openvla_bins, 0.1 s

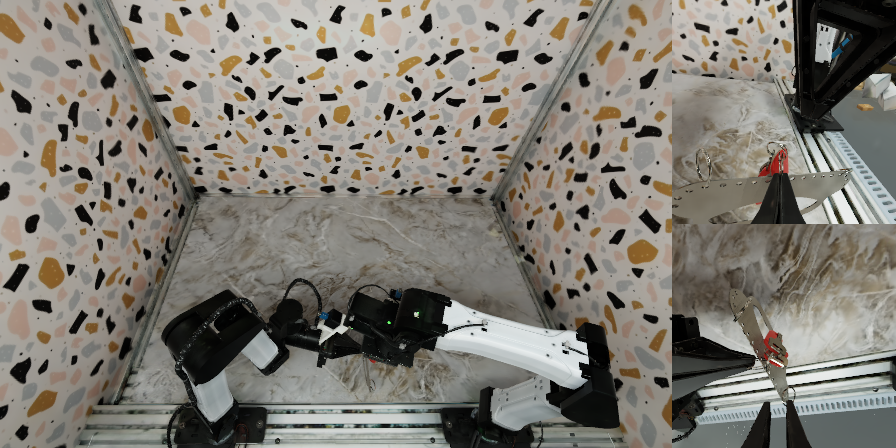R 94 276 693, -11 53 84, 96 28 -5, 12. L 54 291 745, 97 21 -7, -19 62 -76, 1. Camera 875, 2 -64 -76

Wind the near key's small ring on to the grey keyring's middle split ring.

128 128 128 138 130 126 31 128 127 128 117 123 126 0
